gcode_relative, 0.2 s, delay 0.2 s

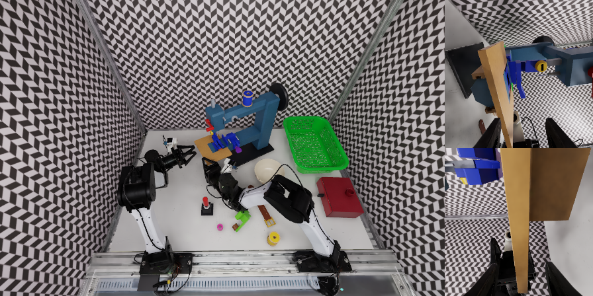R 379 160 153, 83 56 1, 0 1 -100, 56. L 434 217 180, 48 -88 4, -12 -2 99, 46. Camera -120 72 884, 63 1 -78, -1 -100 -2

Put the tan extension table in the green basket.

T1 G91 G1 X0.0 Y0.0 Z0.0 A0.0 B0.0 C0.0 S55.4
T2 G91 G1 X0.3 Y0.3 Z-0.5 A0.1 B0.1 C0.1 S45.4
